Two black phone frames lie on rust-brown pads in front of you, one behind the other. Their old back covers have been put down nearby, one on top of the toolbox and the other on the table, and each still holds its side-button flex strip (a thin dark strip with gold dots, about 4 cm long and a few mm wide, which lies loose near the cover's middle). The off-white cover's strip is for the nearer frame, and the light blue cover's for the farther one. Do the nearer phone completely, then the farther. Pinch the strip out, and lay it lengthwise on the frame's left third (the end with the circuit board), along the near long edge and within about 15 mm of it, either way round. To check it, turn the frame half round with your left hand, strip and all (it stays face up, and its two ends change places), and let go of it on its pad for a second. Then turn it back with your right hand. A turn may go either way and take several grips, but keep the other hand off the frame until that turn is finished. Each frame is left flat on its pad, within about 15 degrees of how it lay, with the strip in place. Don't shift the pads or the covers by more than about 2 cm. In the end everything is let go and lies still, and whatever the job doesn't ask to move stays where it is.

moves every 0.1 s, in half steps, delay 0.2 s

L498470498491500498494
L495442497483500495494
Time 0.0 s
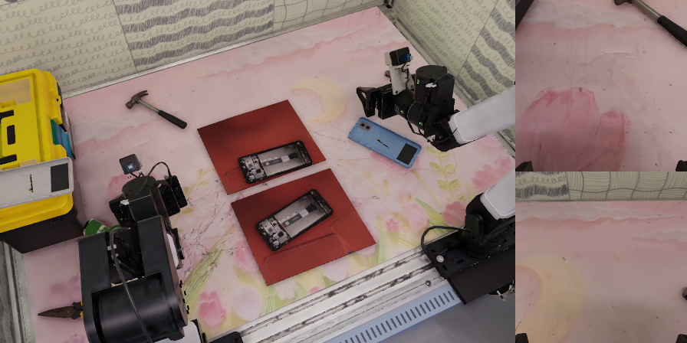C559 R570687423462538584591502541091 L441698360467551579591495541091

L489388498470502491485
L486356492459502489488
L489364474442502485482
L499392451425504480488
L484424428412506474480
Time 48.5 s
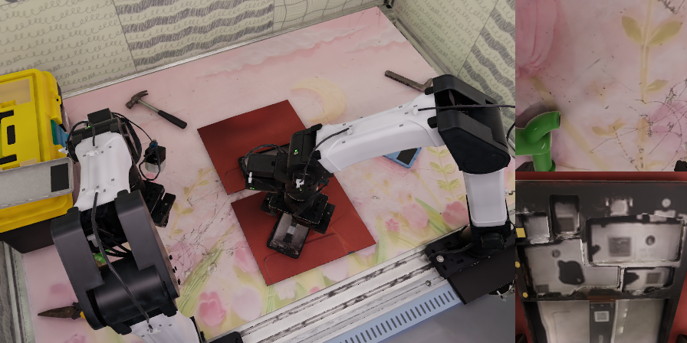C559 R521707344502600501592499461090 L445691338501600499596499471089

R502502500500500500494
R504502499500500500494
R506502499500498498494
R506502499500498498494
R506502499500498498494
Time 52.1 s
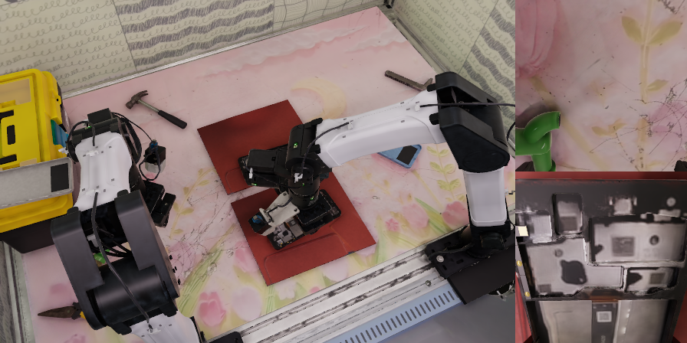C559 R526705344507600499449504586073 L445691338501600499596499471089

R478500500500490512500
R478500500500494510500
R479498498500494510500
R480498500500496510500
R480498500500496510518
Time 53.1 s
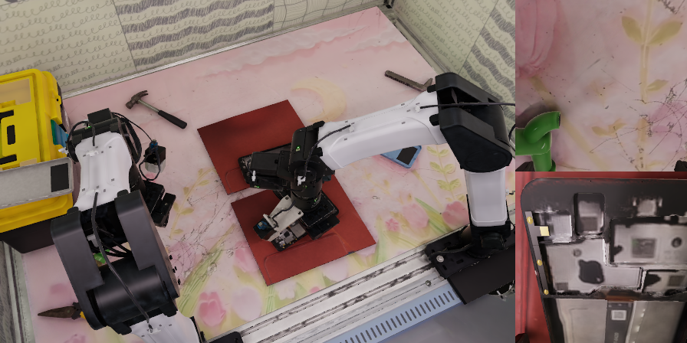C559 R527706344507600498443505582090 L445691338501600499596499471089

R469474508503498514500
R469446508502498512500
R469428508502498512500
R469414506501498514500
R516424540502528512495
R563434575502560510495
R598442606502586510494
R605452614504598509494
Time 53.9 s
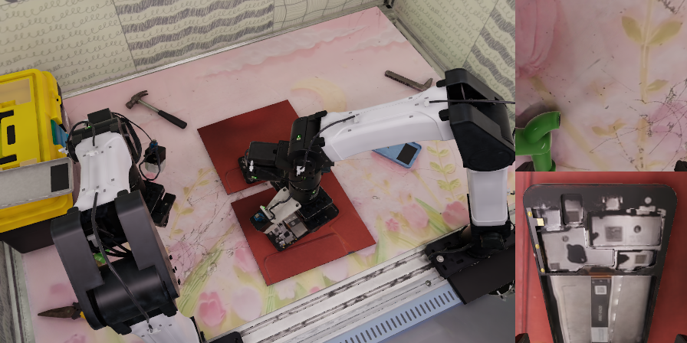C559 R527700347505600500447503585088 L445691338501600499596499471089

R600464607504600509494
R595472604504600509494
R596478606506598509494
R594480610508596511494
R592486611508590511494
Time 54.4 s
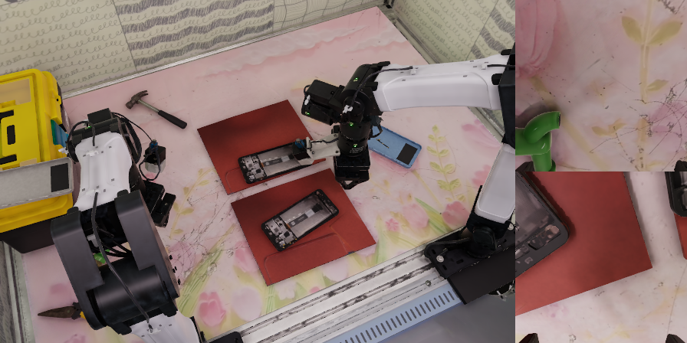C559 R552696370505600498509502600077 L445691338501600499596499471089

R589490613510584510494
R572492600512568510494
R555496585512554510494
R523494555510530508494
R498494533507514507494
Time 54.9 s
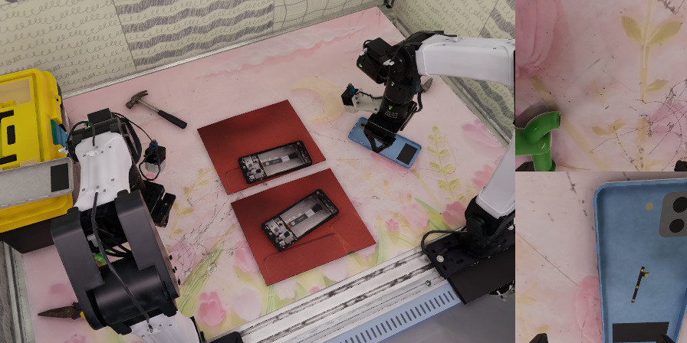C559 R574696391504600497563500578066 L445691338501600499596499471089

R486492521507504507494
R483490519507502507494
R483488519507502507494
R485488517507502507494
R485488517507502507494
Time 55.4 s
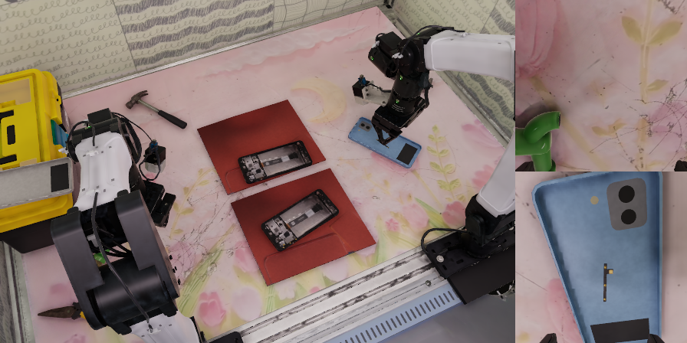C559 R577697394503600498569500572055 L445691338501600499596499471089

R487488515505500507494
R488490512505500505494
R493492505503500504494
R498496500500500502494
R500498498500500500494
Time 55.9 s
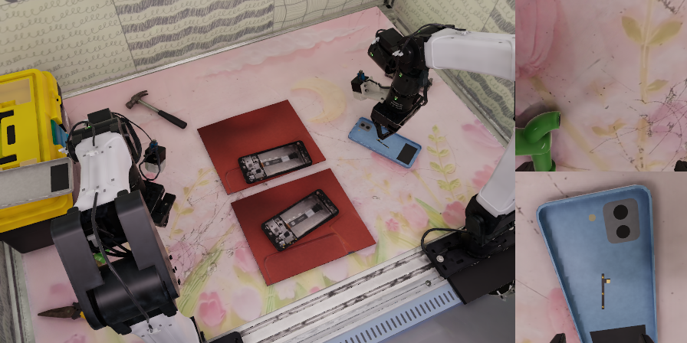C559 R576696396501600500570499572044 L445691338501600499596499471089

R500498500500500500494
R500498500500500500494
R500498500500500500494
R500498500500500500494
R502498498500500500494
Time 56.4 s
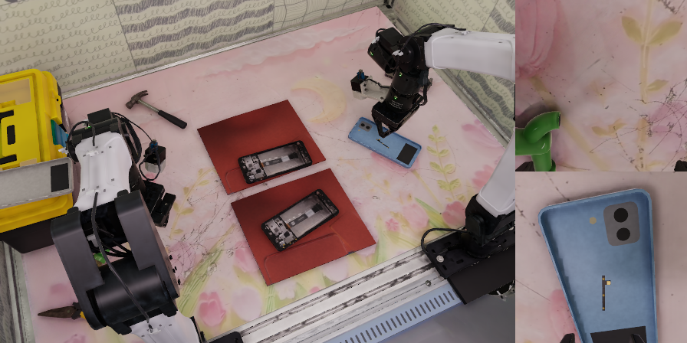C559 R575696396500600500570500571034 L445691338501600499596499471089

R502498498500500500495
hold
hold
hold
R504514497
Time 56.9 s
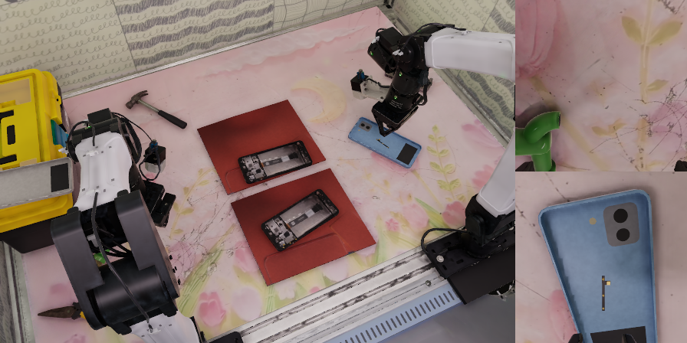C559 R575696396500600500570500571026 L445691338501600499596499471089

R507530495
R507542495
R509546492
R507542497
R504534499
R504534499
R506536497
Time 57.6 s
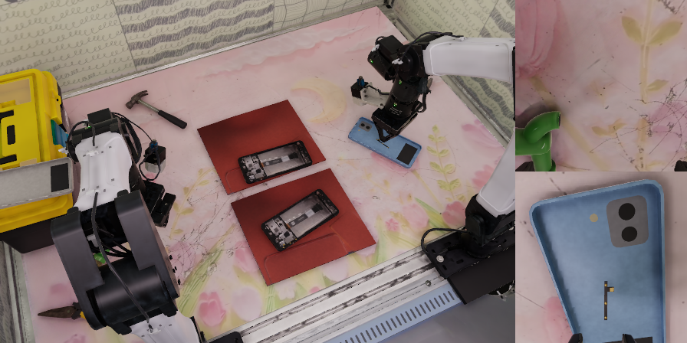C559 R576700395500600501570500571026 L445691338501600499596499471089

R507540495
R509542492495498497500
R509540492495498497500
R509536492495498497500
R509532492495498497500
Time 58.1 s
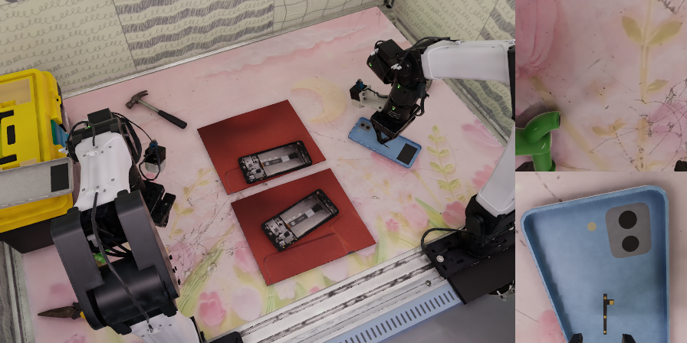C559 R576703396499600502570499571026 L445691338501600499596499471089

R509528492495498497500
R509524492495498497500
R509524492493498497500
R509524492493498495500
R509520492493498497500
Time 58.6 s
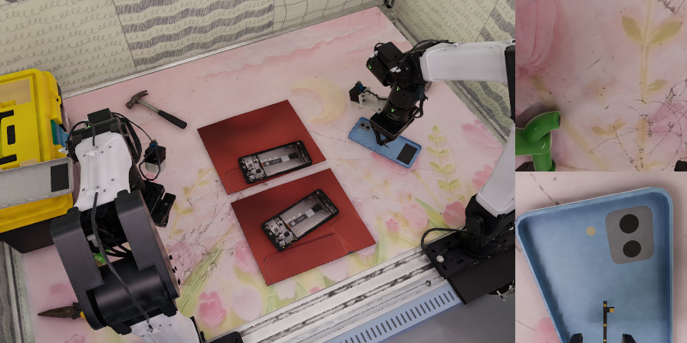C559 R576705396499600503570499571026 L445691338501600499596499471089

R505512493
R504502497
hold
hold
R498504500
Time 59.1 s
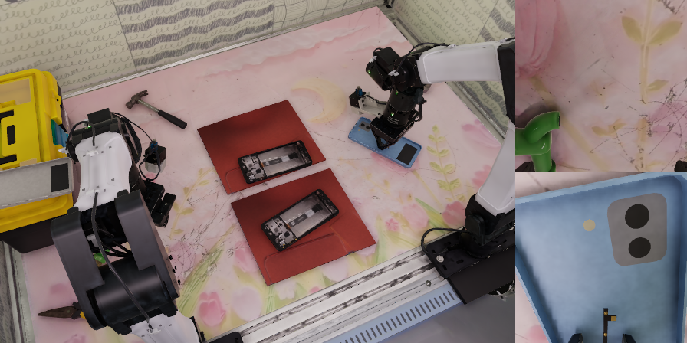C559 R577708395500600500569500572026 L445691338501600499596499471089

R498512500
R500516500
R500516500
R500516500
R502516498
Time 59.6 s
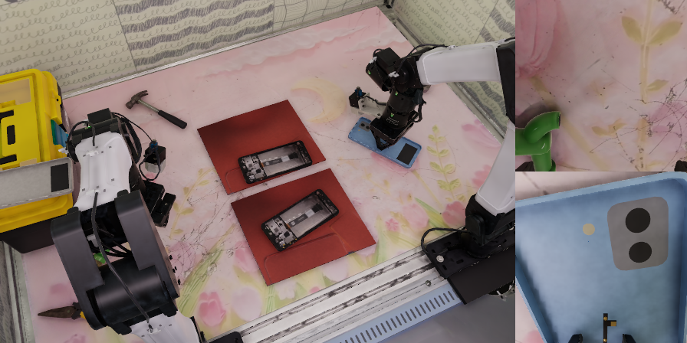C559 R577708395500600500569500572026 L445691338501600499596499471089

R502516498500502498475
R502516498500502498475
R503516495497502496490
R503516495
R505516495
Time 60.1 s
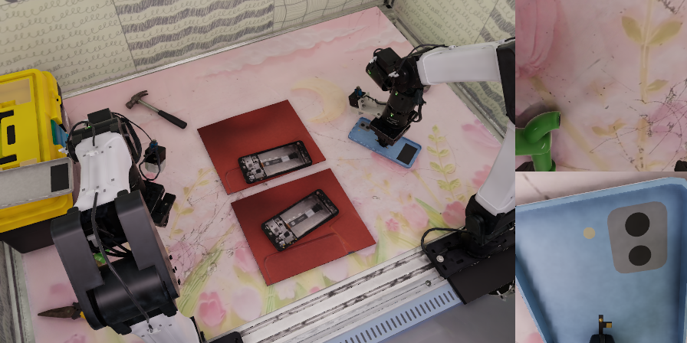C559 R576708395499600501569500572003 L445691338501600499596499471089

R505516495
R505516495
R503516495
R503514495
R505514495
R500500500500500500499
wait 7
R502476498498502498498
R503452495
R502434498
R498422502
R446428486504478501498
R394444465502452500498
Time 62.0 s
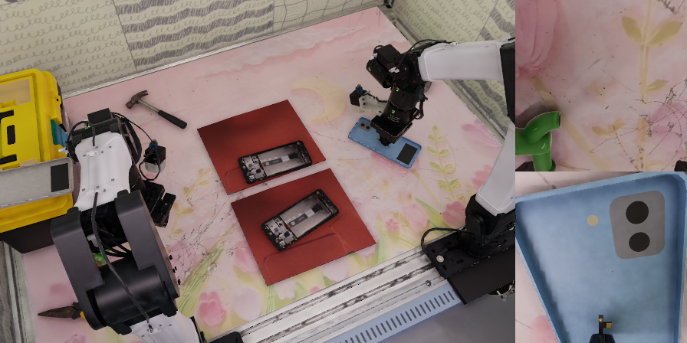C559 R577705395500600499569501572003 L445691338501600499596499471089

R354460448502432500498
R342472443500424498498
R351488447499426496498
R354494448499424496498
R352494449501426496498
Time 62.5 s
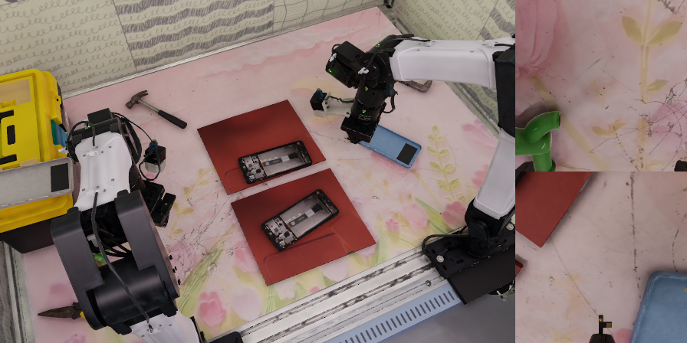C559 R553696388498600501539500592003 L445691338501600499596499471089

R350494449501426496498
R349498447501428496498
R355504446501432496498
R385506453501444494498
R411508460500454492498
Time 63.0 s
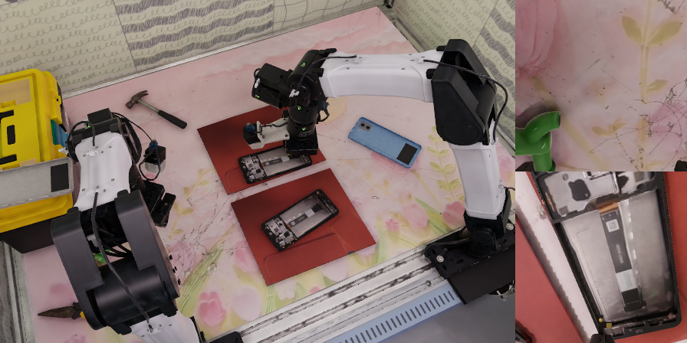C559 R519697377496600500491499600003 L445691338501600499596499471089

R459502475500472492498
R490500490500486492498
R513498493500494492498
R508496499503496493498
R504496501
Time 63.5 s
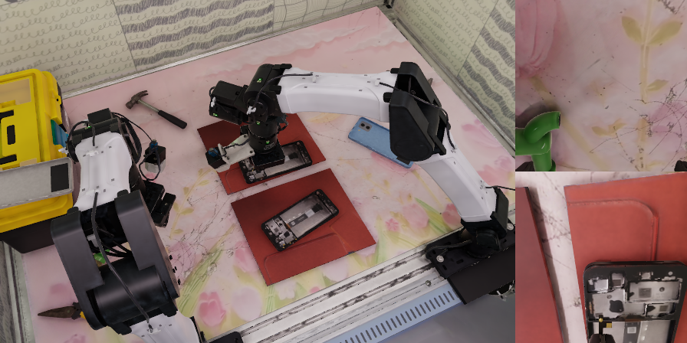C559 R504698372497600499468500595003 L445691338501600499596499471089

R502496502
R500496500
hold
R499502496
R499504496
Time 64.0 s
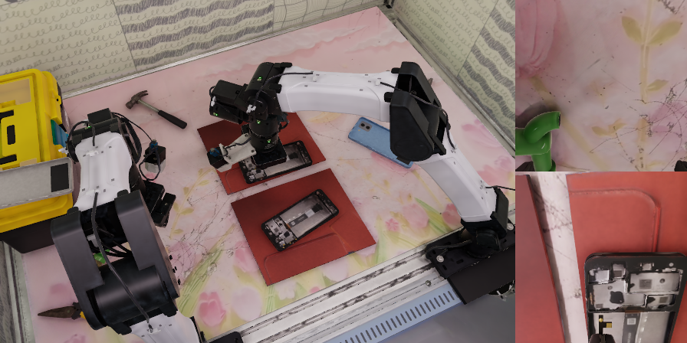C559 R505697372499600500467499594003 L445691338501600499596499471089

R499504496
hold
hold
hold
R493510497498502500498
